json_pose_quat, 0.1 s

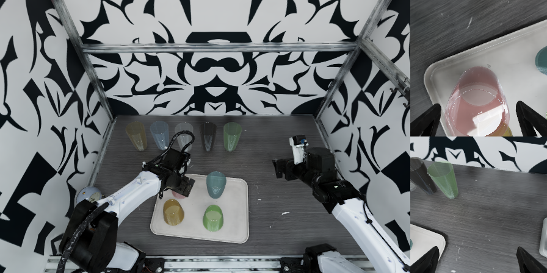R 318 -240 218, 80 17 -57, 21 -98 0, 89. L 294 165 85, 37 -14 -92, -43 -90 -3, 90. Camera -118 66 894, 63 -1 -78, 0 -100 0
{"right": {"position": [0.318, -0.240, 0.218], "rotation": [0.047, -0.882, -0.093, -0.460], "gripper": 0.089}, "left": {"position": [0.294, 0.165, 0.085], "rotation": [0.029, 0.954, -0.220, 0.201], "gripper": 0.090}}

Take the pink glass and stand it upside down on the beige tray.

{"right": {"gripper": 0.090}, "left": {"position": [0.289, 0.173, 0.133], "rotation": [0.036, 0.947, -0.199, 0.249]}}
